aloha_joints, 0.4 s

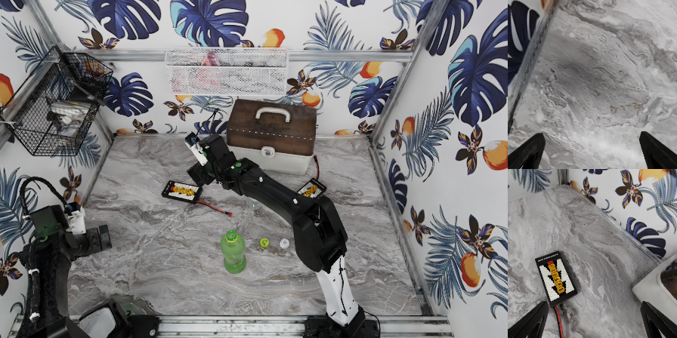R joints 44 120 106 -21 6 -10, 447 100 201, 65 49 -58, 69 -70 19, 91. L joints 31 57 39 -44 6 10, 214 416 111, 46 17 -87, 34 -94 0, 92. Camera -122 -60 885, 62 0 -78, 0 -100 0
[0.542, 0.986, 0.687, -0.773, 0.106, 0.175, 1.00, 0.770, 2.096, 1.854, -0.368, 0.099, -0.169, 0.99]

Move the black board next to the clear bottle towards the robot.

[0.542, 0.986, 0.687, -0.773, 0.106, 0.175, 1.00, 0.663, 1.927, 1.857, -0.632, 0.321, 0.158, 1.00]
